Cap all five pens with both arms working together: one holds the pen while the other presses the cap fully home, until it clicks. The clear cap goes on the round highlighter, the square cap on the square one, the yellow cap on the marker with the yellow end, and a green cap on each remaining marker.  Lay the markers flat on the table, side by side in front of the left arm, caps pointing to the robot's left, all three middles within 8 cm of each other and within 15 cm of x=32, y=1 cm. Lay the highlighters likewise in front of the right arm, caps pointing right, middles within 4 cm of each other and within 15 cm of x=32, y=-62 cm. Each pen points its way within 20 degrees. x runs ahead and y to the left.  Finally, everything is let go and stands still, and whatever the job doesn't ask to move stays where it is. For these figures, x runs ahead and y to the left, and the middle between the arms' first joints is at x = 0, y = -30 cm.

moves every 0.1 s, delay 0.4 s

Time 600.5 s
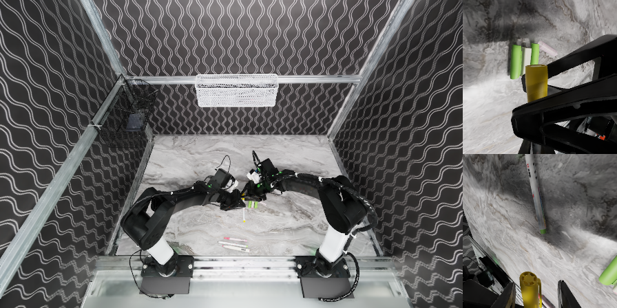C551 R511708352431572496572570500036 L513707341571571501571429500009

R515503500518481481500 L445516546480461520492
R519514498522473473500 L436520543477457522492
R526520497524465467496 L428521534474455523492
R532525496523460463500 L424520527473454524492
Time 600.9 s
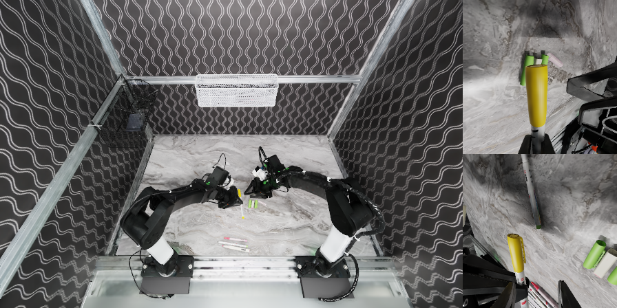C551 R518704354431573497573569502036 L509706347568573506572432515009

R539525495520456461500 L420518518473454523492
R542521495518453460500 L417517512474453523492
R542521495513453462500 L415516503474453523492
R541522496510455463500 L414515497473453523492
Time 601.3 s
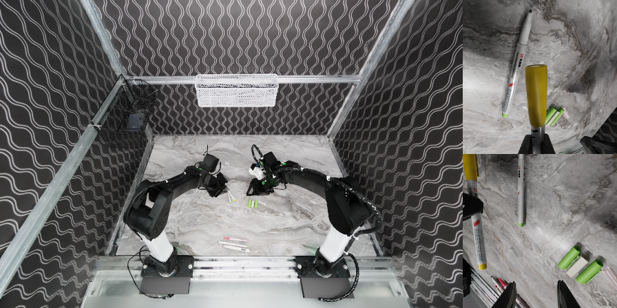C551 R520705355444583499579554528035 L495708362553583516568447550009

R533526496506467472500 L420518490475457522492
R525528496504477480500 L425522484476460521492
R517523497502487487500 L447529479480472516492
R512519496501492491500 L465532479484483512492
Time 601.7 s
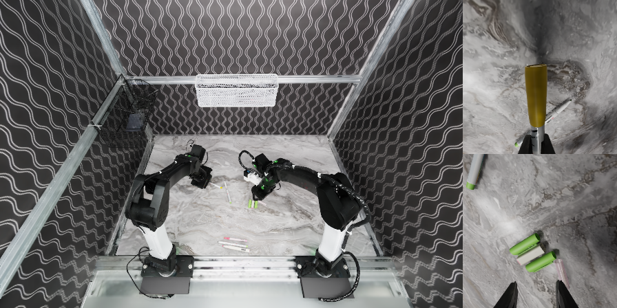C551 R529712355475597499571519568032 L472709373530594518542470586009

R508515497501496494500 L481529481489491508492
R506513496501497495500 L488526482491496506492
R506512496500498495500 L491524483492498505492
R506513495500498495500 L492523486492499505492
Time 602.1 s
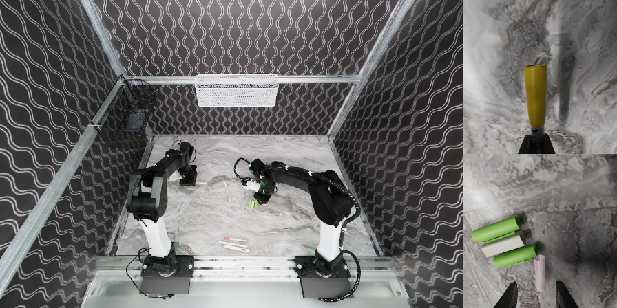C551 R535719355495600500552503585032 L451714375511599510506489599009

R506510495499498495500 L492522485492499505492
R507507494499499495500 L492521484492499505492
R507505494499499495500 L492519483492499505492
R507504494500499495500 L492517483492499505492
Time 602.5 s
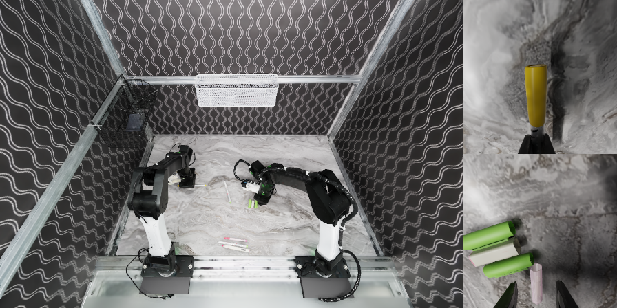C551 R535723355496600501550501587032 L448719374507599507500493600009

R507504494499499495500 L492515483492499505492
R507504494499499495500 L492514483492499505492
R506502495499499496500 L492513482492499505492
R505502495499499496500 L492513482491500505492
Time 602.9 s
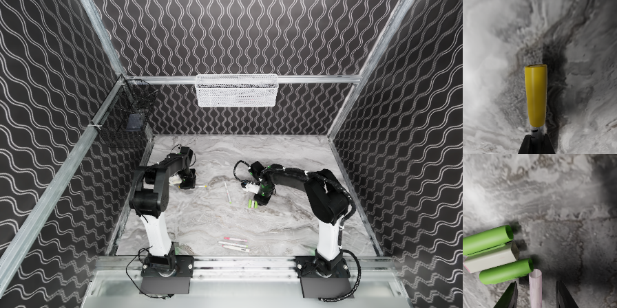C551 R535724355496600501549501587032 L448721375507599507500493600009

R504502495499500497500 L492513481491500505492
R503501496 L493511483492500504492
R502501498 L495507486494500503492
L497502492496500502492
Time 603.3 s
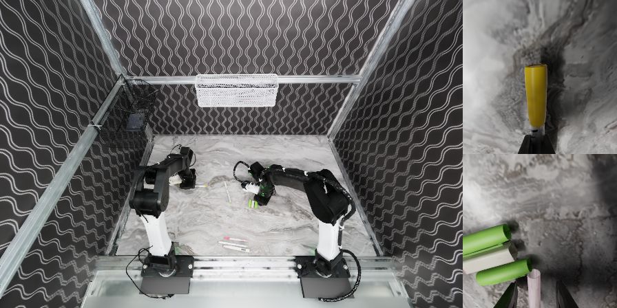C551 R536725355498600502549500587032 L448722375507599508499492600009

L499501495
L500500497
hold
hold
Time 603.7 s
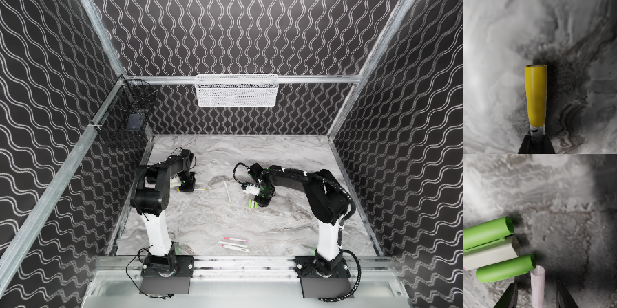C551 R537725354500600501548499588032 L446725371503600502499498600009

hold
hold
R500501501 L501499501500500499514
R500502501 L501498501500500499513
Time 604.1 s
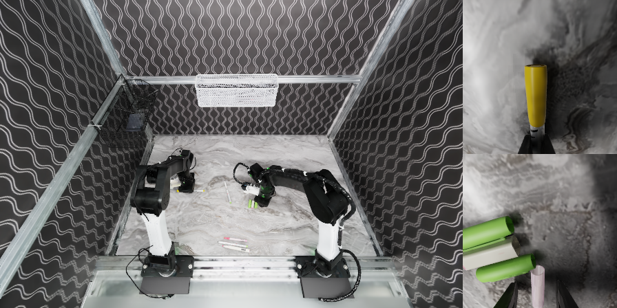C551 R537725354500600501548499588032 L446725370502600500499500600009

R500503501 L501496502500500499510
R500503501 L501495504
R499502501 L501492506
R499502501 L501489507
R499501501500500501468 L502485507
R499501501500500501468 L502481507
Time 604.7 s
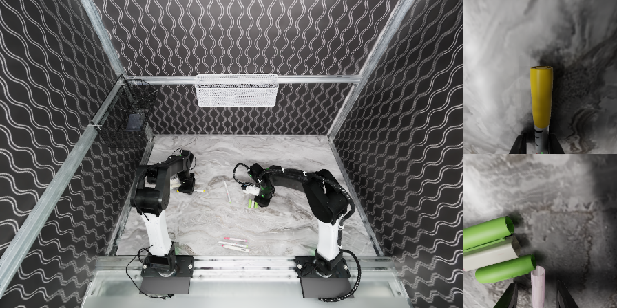C551 R537725354500600500548500588032 L446725369502600499499501600020

R499501501500500501486 L502474509
R500501501500500501491 L502467510
R500501501500500500491 L507464506503505499500
R500501500500500500491 L512463501503511499500
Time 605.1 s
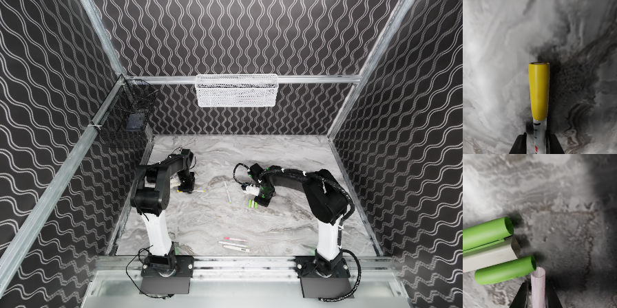C551 R537726354500600500548500588012 L446724370502600498499502600020

L527468492503527499500
L539470488504541499500
L548476484504553499500
L550481481505560499500
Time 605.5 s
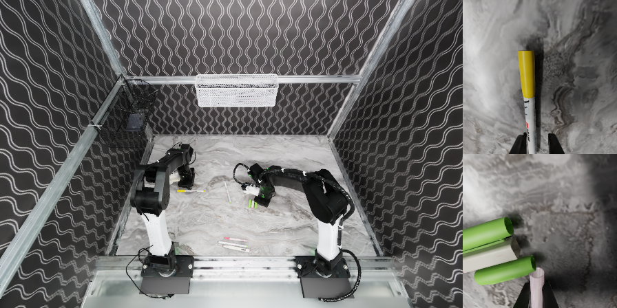C551 R537726354500600500548500588010 L447717372502600498500502600020

L548486477505563499500
L545489474504564499500
L542490471504564499500
L540491471505564498500
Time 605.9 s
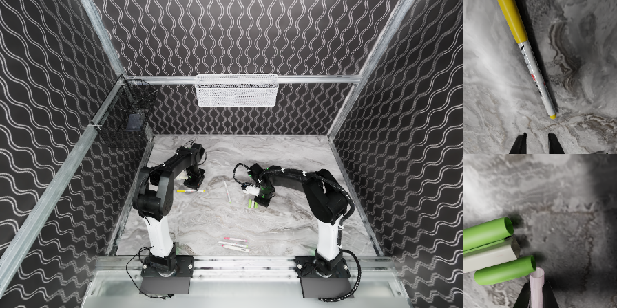C551 R537726354500600500548500588010 L460712367502600497538502592020

L538491468505565498500
L537491469505565497500
L535491469506565497500
L533492468505565497500
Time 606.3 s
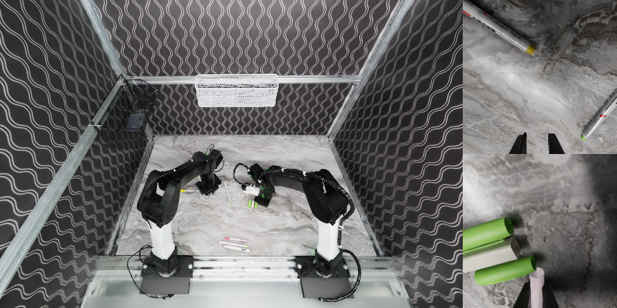C551 R537726354500600500548500588010 L476712357501600496586502552020

L531493466505565496500
L530492466505565495500
L527493464505565495500
L527493464505565494500
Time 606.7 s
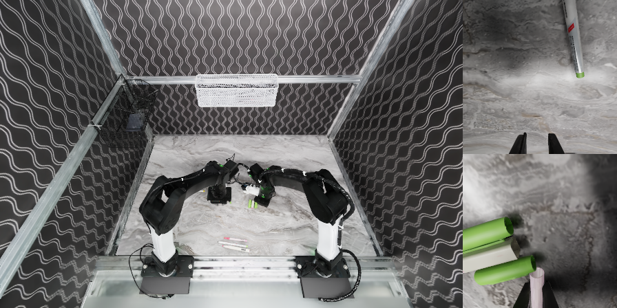C551 R537726354500600500548500588010 L487712344499600495599501490020

L525495464505565494500
L523498463505565494500
L520505466504562493500
L519511469503558493500
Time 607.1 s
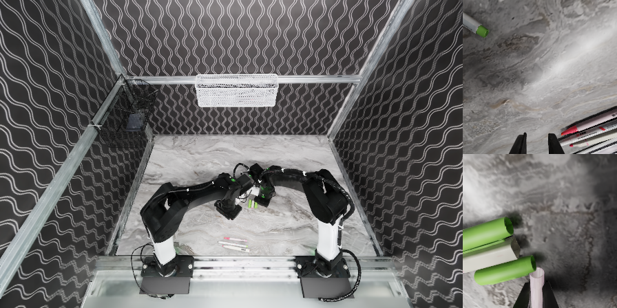C551 R537726354500600500548500588010 L495712331496600494578499438020

L515517482503541493500
L514521493504527492500
L513515502504515492500
L513508506503508493500
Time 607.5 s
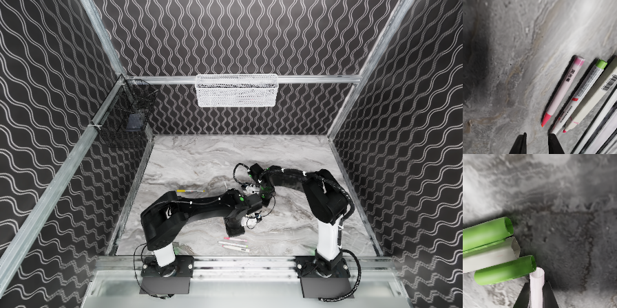C551 R537726354500600500548500588010 L500714315494600496518497402020

L514502506503505493500
L512500505502504494500
L510500504502503495500
L508500503502503496500
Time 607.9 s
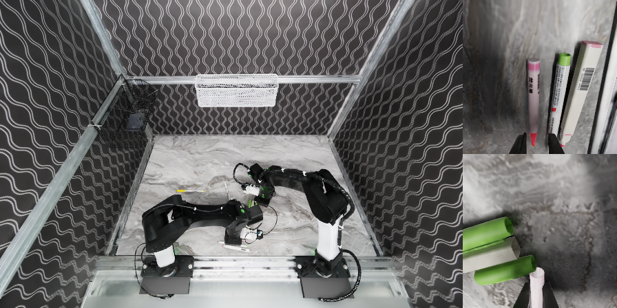C551 R537726354500600500548500588010 L500720311495600498492497400020

L507500503502502496500
L504500501
L502499500
L501498500
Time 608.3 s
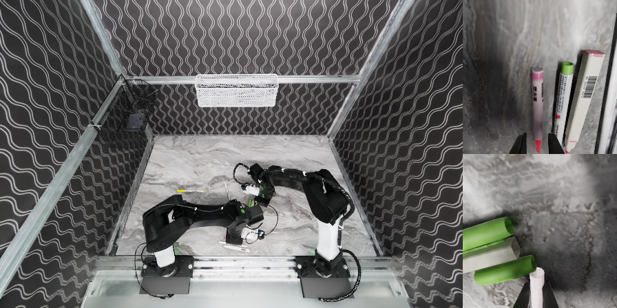C551 R537726354500600500548500588010 L502720311498600499489499401020

L501498500
L501498500
L500498500
L500498500
